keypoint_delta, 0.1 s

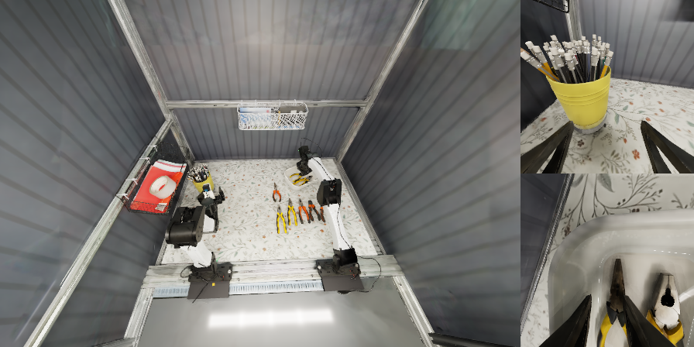R 310 850 735, 14 91 39, 51 27 -82, 39. L -288 766 509, -25 16 96, 96 -4 26, 89. Camera 884, 0 77 64, 100 0 0

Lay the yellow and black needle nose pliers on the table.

R500480488499502499504501490 L500500500
